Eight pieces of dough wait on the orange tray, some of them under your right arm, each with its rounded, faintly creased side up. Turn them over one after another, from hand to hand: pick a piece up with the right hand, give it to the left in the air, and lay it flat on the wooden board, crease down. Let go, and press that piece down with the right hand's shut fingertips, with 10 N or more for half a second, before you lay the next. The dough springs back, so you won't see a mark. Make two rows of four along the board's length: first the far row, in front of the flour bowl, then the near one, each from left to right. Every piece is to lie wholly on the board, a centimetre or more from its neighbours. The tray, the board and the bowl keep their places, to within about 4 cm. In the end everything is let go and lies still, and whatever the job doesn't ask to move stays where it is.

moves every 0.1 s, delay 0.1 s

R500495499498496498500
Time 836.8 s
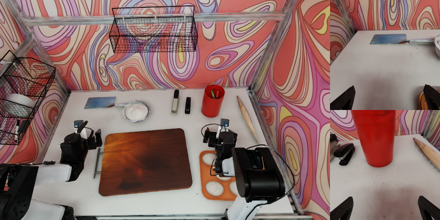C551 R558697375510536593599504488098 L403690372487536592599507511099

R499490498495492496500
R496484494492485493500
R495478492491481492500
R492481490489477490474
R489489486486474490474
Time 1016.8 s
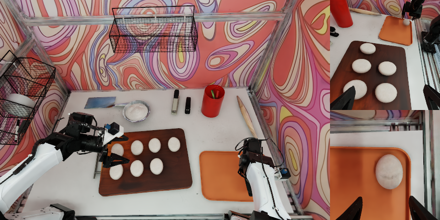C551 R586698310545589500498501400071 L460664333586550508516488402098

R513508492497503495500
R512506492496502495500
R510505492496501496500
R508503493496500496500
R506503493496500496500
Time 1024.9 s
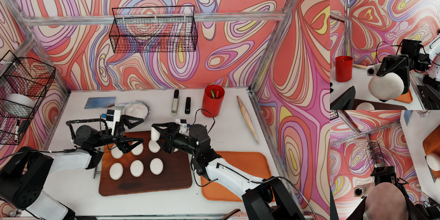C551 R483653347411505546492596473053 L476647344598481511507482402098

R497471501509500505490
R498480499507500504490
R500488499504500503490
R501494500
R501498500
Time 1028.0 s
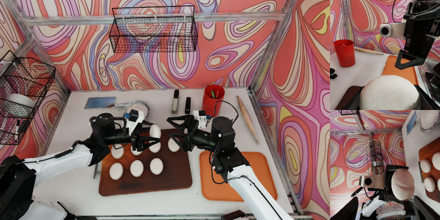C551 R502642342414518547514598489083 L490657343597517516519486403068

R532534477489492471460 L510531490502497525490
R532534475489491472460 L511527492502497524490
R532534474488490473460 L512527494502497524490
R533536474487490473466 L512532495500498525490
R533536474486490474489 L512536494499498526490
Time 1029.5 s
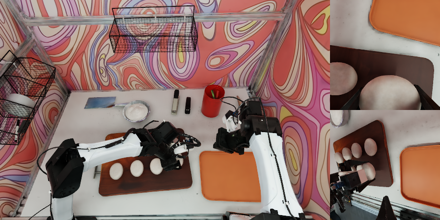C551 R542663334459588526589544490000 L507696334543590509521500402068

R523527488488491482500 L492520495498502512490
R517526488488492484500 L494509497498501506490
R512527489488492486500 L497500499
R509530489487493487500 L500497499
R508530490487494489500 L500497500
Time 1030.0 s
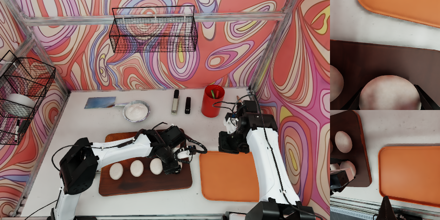C551 R550670334479596519597522496000 L505703333531595506518500402068

R505526490489495490500 L501497500
R502523490490495492500 L501497500
R499522489490495493500 L501498500
R499521489489496493500
R499521489489496493500
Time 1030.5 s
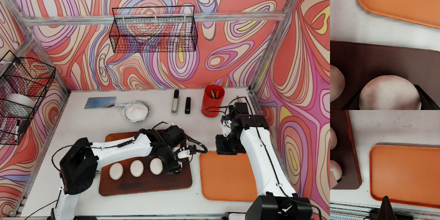C551 R551675334489598515599511501000 L506702333531595506518500402068

R499520489489497494500 L500500498
R500518488489499496500
R501515488490500497500
R501513487490500498500
R500513486490500499500
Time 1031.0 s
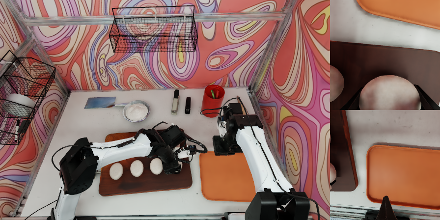C551 R550677335493599514600506504000 L506702333532595505518500402068

R499513486490500499500
R499513486490500500500
R499511487491500500500
R500506490494500500500
R500502492496500500500
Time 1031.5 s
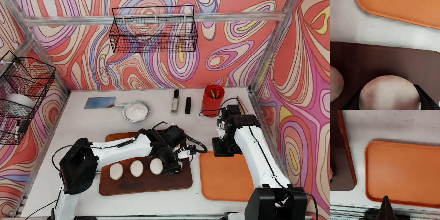C551 R550680333494599509600506504000 L506702333532595505518499402068

R500501495
R500500497
hold
hold
hold
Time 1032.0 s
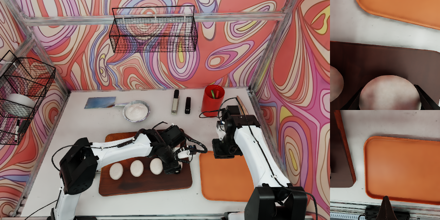C551 R550680331494600506600505504000 L506702333532595505518499402068

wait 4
L501504500
L501509500
L501509501
L502506502
L503502502501500499532
L502500501501500500532
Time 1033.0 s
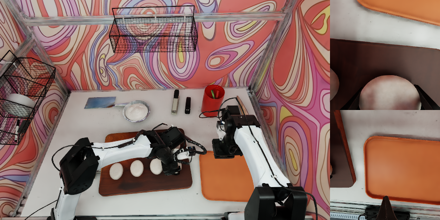C551 R550680331494600506600505504000 L505704332531595505518499402070

L500490501501500500527
L497480501
R492502501 L488472501
R484503502 L481464501
R473506503 L470464501
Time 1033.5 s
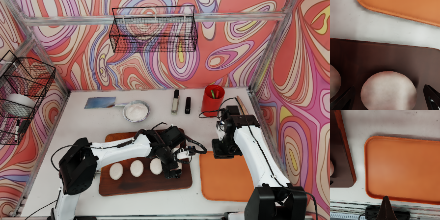C551 R549680331494600506600506505000 L504701332531595505518499402098

R467507504 L460471503
R463508505 L452483502
R463507506501504500500 L451491500499501503500
R463506506501505500500 L453492499499502503500
R463505507502505500500 L454491499499503502500
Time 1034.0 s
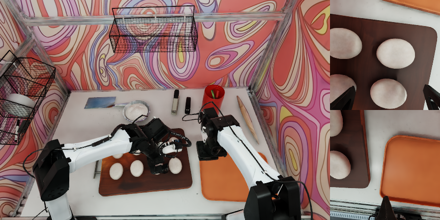C551 R534683330494600503599506508000 L490692333533594507521500402098

R463504509502505500500 L454490500499503501500
R462502511503505500500 L454492499499503501500
R461501513504505500500 L454493498499504502500
R460501514505505501500 L454494497499504502500
R461504513505505501500 L454495497499504502500
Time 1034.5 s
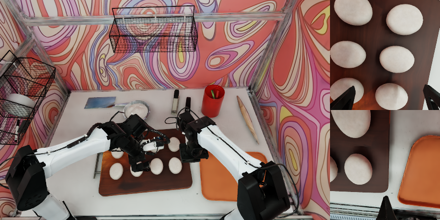C551 R519687330496600502600504508000 L473688334533594507522500402098

R462507513504505501500 L453495496499504502500
R469513513504505501500 L454495496499504502500
R476516514504504501500 L455495495498505501500
R486516513505504501500 L455496494498505501500
R492517511504503501500 L455497493497505502500
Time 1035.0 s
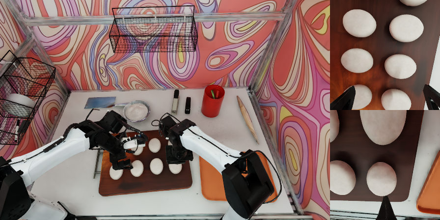C551 R507692332496600502600504506000 L455685336533594509523501403098

R496517508503502501500 L455497492497505502500
R498518507 L455496492497506502500
R498517506 L455496491497506501500
R498516506 L458497490497506501500
R498511505 L471498488496506501500
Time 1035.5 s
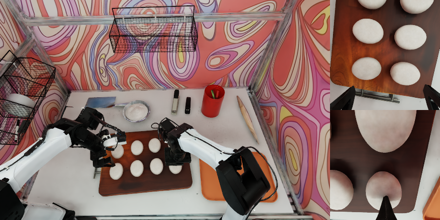C551 R506698332495600503600504504000 L437682338533594510524502403098

R499511505 L476499487496507501500
R499513505 L480499488496506500500
R499514505 L478497490496505500500
R499516505 L482497490497504500500
R499516505 L488497490497505499500
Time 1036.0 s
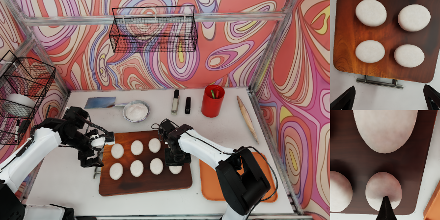C551 R506699332495600504600505504000 L426682337532594509522502402098

R499516505 L491496491497504499500
R498516505 L491496491497504499500
R499516505 L491495492497503499500
R499516505 L491494493498503499500
R499516505 L491494494498502499500
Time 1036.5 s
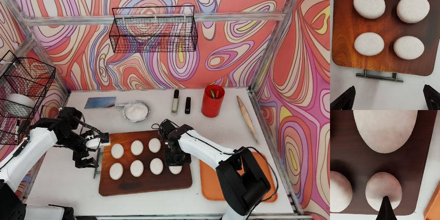C551 R506699332495600504600505504000 L423682336532594508520501402098

R498516505 L493493494498502499500
R499516505 L496493494498502499500
R499516505 L499493495499503499500
R499516505 L500494495499502499500
R498516505 L500494495
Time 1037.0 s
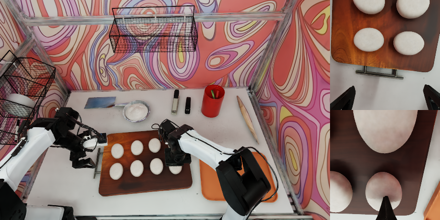C551 R506699332495600504600505504000 L421681336532594507520501402098

R499516505 L500495496
R499516505 L500496497
R499516505 L500499498
R498516505
R499516505
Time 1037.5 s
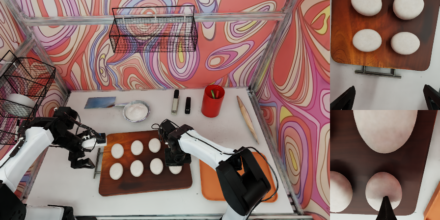C551 R506699332495600504600505504000 L421680335533594506518500402098

R499516505
R499516505
R499516505
R499516505
R499500505
R499484505
R502473505
R504464505
R515461502501500499540
R525460498501500499540
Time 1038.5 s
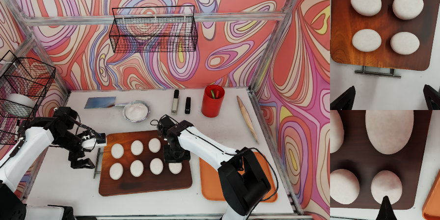C551 R505693334494600504600505504008 L421680335533594506518500402098

R533460497501500499540
R535461496502499500540
R534464496502498500540
R533466495501497500532
R529468496501497500516
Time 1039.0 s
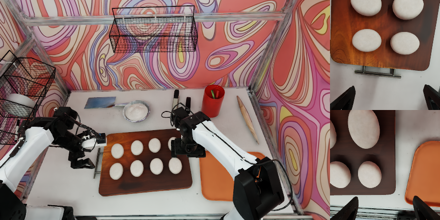C551 R518681334495600505600505501093 L421680335533594506518500402098

R525469496501497500506
R515477496501496500500
R508483496502496501500
R503489497502497501500
R502490498502498501500
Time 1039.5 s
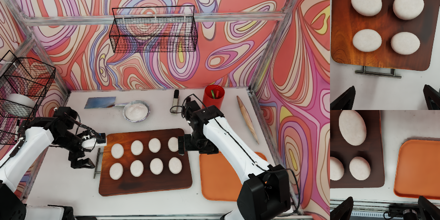C551 R524676334496600504600504502098 L421680335533594506518500402098

R501490499
R501490500
R500491501503499501500
R500493501
R500497501
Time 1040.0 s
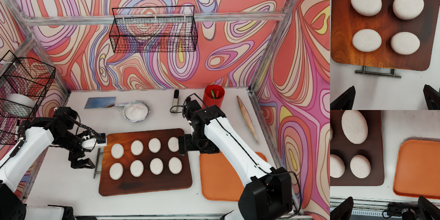C551 R524674333495600505600504504098 L421680335533594506518500402098

hold
hold
hold
hold
hold
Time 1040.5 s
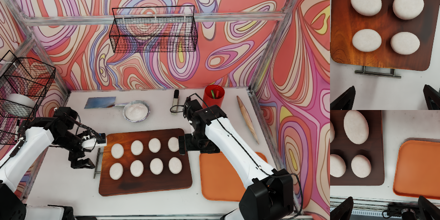C551 R525673333495600506600505505098 L421680335533594506518500402098

hold
hold
hold
hold
hold
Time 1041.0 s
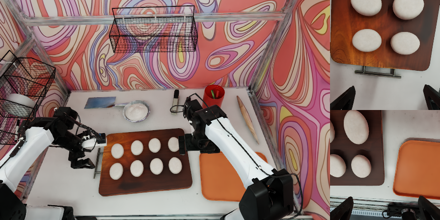C551 R525673333495600506600505505098 L421680335533594506518500402098

hold
hold
hold
hold
hold
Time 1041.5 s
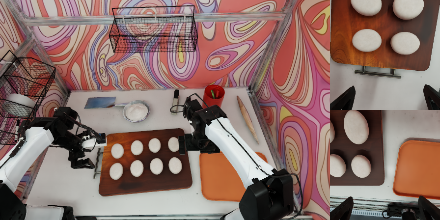C551 R525673333495600506600505505098 L421680335533594506518500402098

done
